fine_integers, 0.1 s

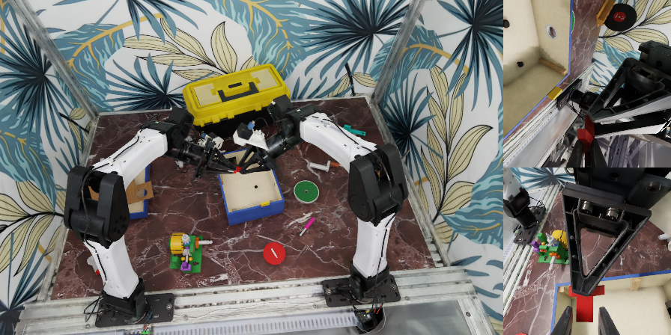R 313 -10 194, -22 83 -51, 97 12 -23, 25. L 311 27 197, -25 -89 -38, 24 -44 87, 9. Camera -139 -7 882, 55 -3 -84, -8 -100 -1
31348,-1033,19370,-15436,-15298,-6069,2471,31110,2653,19744,19806,862,-4111,934

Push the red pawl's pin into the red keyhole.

31459,-1184,19367,-15471,-15286,-6033,2410,31110,2653,19744,19806,862,-4111,0
